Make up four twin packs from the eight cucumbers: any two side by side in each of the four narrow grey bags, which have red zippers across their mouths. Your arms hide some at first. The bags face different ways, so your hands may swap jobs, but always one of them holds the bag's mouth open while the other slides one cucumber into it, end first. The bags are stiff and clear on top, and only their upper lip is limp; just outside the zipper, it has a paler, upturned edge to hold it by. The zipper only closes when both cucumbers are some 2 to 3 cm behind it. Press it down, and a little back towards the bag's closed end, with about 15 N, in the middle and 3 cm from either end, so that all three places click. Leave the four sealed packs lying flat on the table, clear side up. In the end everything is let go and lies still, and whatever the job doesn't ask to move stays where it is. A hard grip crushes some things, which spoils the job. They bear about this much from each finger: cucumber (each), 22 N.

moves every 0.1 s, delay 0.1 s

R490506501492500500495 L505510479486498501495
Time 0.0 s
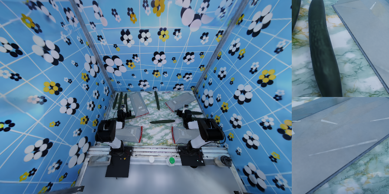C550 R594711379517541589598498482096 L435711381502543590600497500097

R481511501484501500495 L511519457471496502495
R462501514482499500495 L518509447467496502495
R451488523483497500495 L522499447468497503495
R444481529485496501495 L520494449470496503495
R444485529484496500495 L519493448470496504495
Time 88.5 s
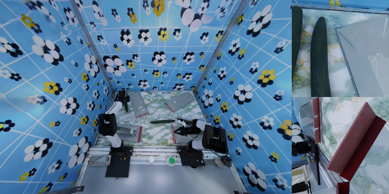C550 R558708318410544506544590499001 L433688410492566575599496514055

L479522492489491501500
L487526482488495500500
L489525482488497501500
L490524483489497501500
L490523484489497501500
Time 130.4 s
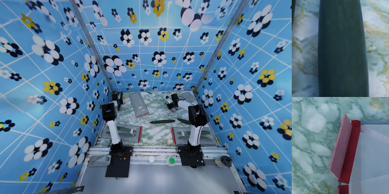C550 R559720398477587543588500548001 L406727427498572569600499504034

R486491484484497524500 L502484489494500498500
R485486484480496532500 L503467489494500498500
R489485487479497534500 L503451489494500499500
R491485489479497534500 L501436495499500500500
R491484489479498534500 L499422504505500501500
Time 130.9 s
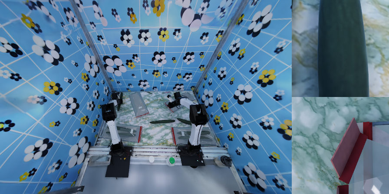C550 R557716397449582526581536546001 L407725423500579561600497504034

R492481490479498534500 L498425510510500502500
R493480490480498535500 L497431512512500502500
R496479490480498535500 L498440511512500502500
R497479490480498535500 L498447510511500502500
R502484498484499530500 L498448511511500502500
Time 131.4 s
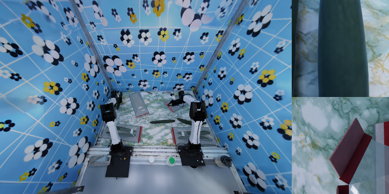C550 R558712397425564513564568536001 L407720423500580560600497504034

R505489504487500526500 L498447512512500502500
R503491502491500518500 L498449512512500502500
R501491498494500513500 L498457510510500502500
R498489494496499509500 L499473507507500501500
R497489495497500508500 L499491503
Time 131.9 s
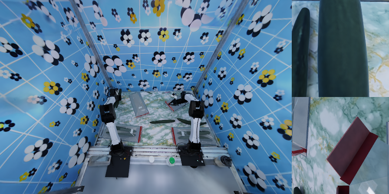C550 R559712399415552507552581528001 L406705427498572569600499504034

R498491497498500507500 L500506500
R498493497498500506500 L500510499
R499494498498500505500 L500510499
R500496499499500504500 L500510499
L500510499
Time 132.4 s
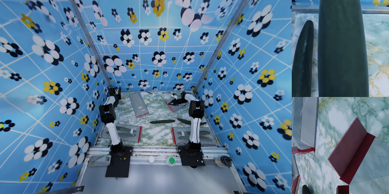C550 R559710398413548506548584527001 L406704427498572569600499504034

L500509499
L500509499
L500509499
L500509499
L500509499
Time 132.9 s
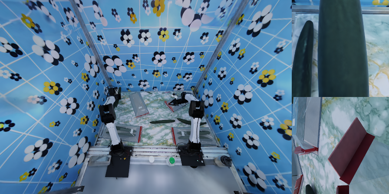C550 R559710398412547506547584526001 L406704427498572570600499504034

L500508498
L500505498
L500502499
hold
hold
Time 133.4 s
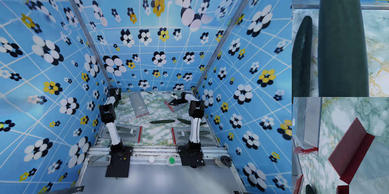C550 R559710398412547506547584526001 L406706426498573569600499504034

L518498492500505501500
L535497485501511501500
L559495472500517501500
L577479466503523502500
L588464467507525502500
L588459468509526502500
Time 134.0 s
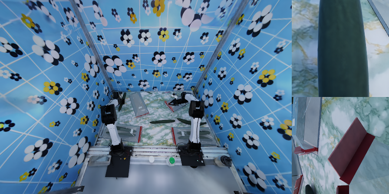C550 R559710398412547506547584527001 L426715413511579561599496487034

L583466467508524502500
L579477464506523501500
L578485461504522501500
L579486460503522501500
L580485460504523501500
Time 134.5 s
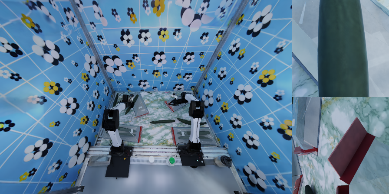C550 R559710398412547506547584527001 L458711398529578556591497458034

L580484460504523500500
L579486459503522500500
L578487458503522500500
L578486459504521500500
L577486460505521499500
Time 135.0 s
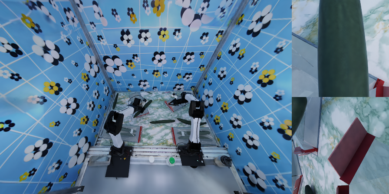C550 R559710398412547506547584527001 L492712381545578543572496431034

L566493473506516498500
L556501486507512497500
L537518501505505498500
L524531509503501500500
L520526514502499501500
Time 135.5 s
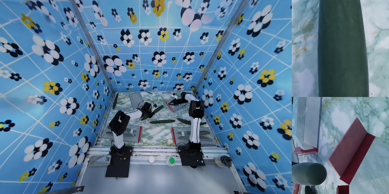C550 R559710399412547506547584527001 L513721372552578535559497419034

L523516516501498501500
L533501521
L541492525503499499500
L542492525
L540495523502500500500
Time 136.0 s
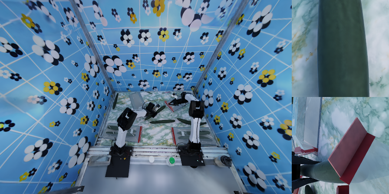C550 R559710399412547506547584527001 L525725381553577536559497420034

L537498523
L536500522501500500500
L536501522
L535501522501499500500
L535500522502499499500
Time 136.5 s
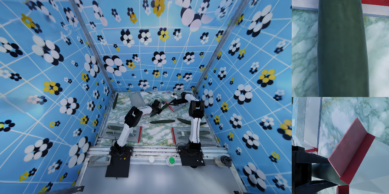C550 R559710399412547506547584527001 L540727392555574538559497419034

L534500521
L522503512
L511506503
L501507496499500503515
L500507495498500504515
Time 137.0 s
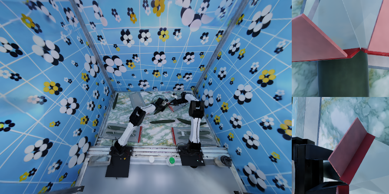C550 R559710399412547506547584527001 L547726398557572540559498420044

L500507495498500504510
L500507495498500504500
L500507495499500503500
L500507495499500503500
L481507481492502511500
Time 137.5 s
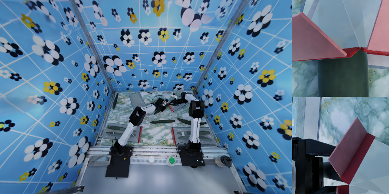C550 R559710399412547506547584527001 L547727397557572540559498419048

L462506467486504519500
L442492456483505525511
L425480447481506529511
L417478443482507530506
L416476447484507528500
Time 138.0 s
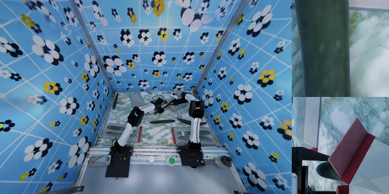C550 R559710399412547506547584527001 L532725384539589523555497416059

L419480451486506526500
L422487452487506524500
L436491459490504519500
L449491468493503513500
L468489481497502507500
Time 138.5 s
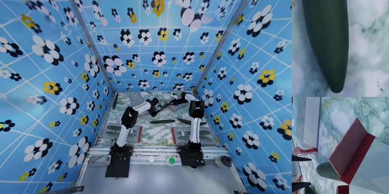C550 R559710399412547506547584527001 L509721369515599507551499414059

L480488489499501503500
L487488494
L490488495
L490488495
L490488495
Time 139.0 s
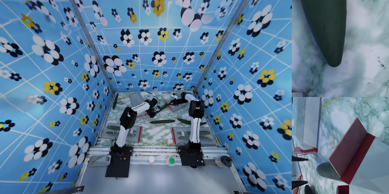C550 R559710399412547506547584527001 L506720368513599507550499414059

L492489496
L495493498
L497499498
L498503498
L499503499
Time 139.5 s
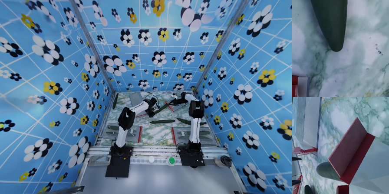C550 R559710399412547506547584527001 L504717367513599507550499414059

hold
hold
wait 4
L513501511505501492500
L526501521511501483500
L530503523513501479500
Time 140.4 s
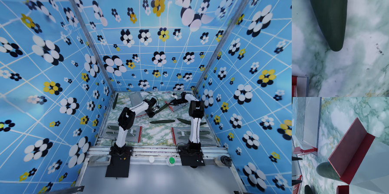C550 R559710399412547506547584527001 L506720369518598510550500414059

L531499523513501478500
L531493523514501477500
L531490523514501477500
L527495519511501481495
L525499517509500484495
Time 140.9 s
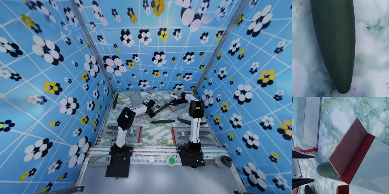C550 R559710399412547506547584527001 L512724374536591521550500413056

L521507512505500490495
L516517507501500494500
L512517503499500497495
L509517500498500498495
L508510500499500498495
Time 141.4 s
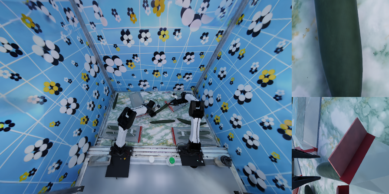C550 R559710399412547506547584527001 L514727376539589523550501413049

L508506501500500497495
L508506501499500497495
L507506501499500498495
L505507500499500498495
L504505500499500499495
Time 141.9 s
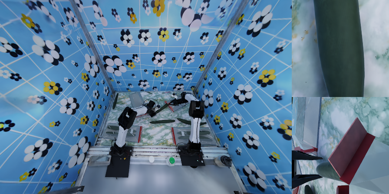C550 R559710399412547506547584527001 L515727376541588524550500414041

L503504500499500499495
L501504499499500500495
L501504499499500501495
L500504499499500501495
L499504499499500501495
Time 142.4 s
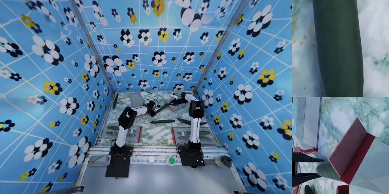C550 R559710399412547506547584527001 L516727377542587524551499414032

L499504498499500502495
L499504498499500502495
L498504498499501502495
L498504497499501502495
L498504497499501502495
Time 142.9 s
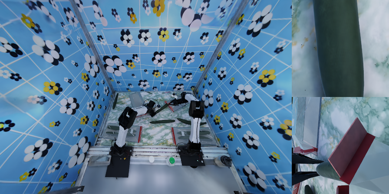C550 R559710398412547506547584527001 L516727377543587524551499414023

L498503497499500502495
L498504497499500502495
L498504497499500502495
L498503497499500502495
L498503497499500502495
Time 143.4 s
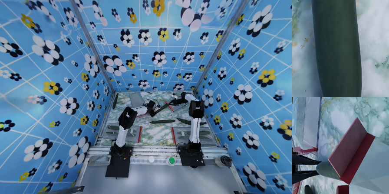C550 R559710398412547506547584527001 L516727377543587524551499414021

R499498498498500502500 L512493507503500495507
R499496497497500505500 L526482517507500489500
R499496497496500507500 L538475525512501481500
R500495498495500508500 L547469532517501473500
R500495499495500508500 L550466533519501469500
